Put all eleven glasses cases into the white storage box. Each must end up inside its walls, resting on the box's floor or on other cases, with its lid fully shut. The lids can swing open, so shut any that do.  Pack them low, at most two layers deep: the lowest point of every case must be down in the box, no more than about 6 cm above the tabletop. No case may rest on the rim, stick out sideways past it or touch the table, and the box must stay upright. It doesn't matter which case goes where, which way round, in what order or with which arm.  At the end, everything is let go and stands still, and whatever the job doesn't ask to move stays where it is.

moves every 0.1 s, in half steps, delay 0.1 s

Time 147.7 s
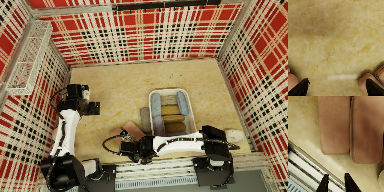C559 R483722306475592531572496569024 L431706356495592540600504503089

R506508502504498494500
R506504500
R504500498
hold
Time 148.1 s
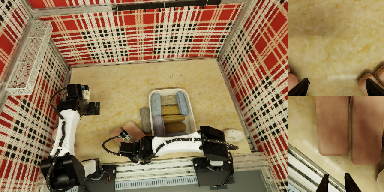C559 R484723306477592533571493570024 L431706356495592540600504503089

hold
hold
hold
hold
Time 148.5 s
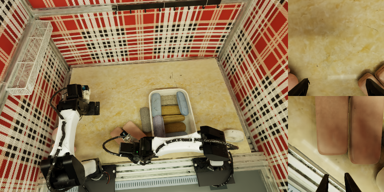C559 R484724306478592533571492570024 L431706356495592540600504503089

hold
R490526505
R481552509498502500500
R481576509
R490588507
R496570502
R494548500499502510500
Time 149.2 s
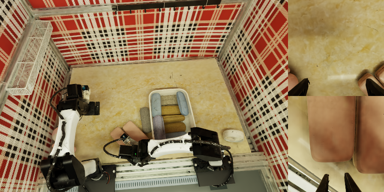C559 R485735306482593533570489570024 L431706356495592540600504503089

R471520508499502512500
R457508518499502510500
R439500522499502510500
R426492524499502510500
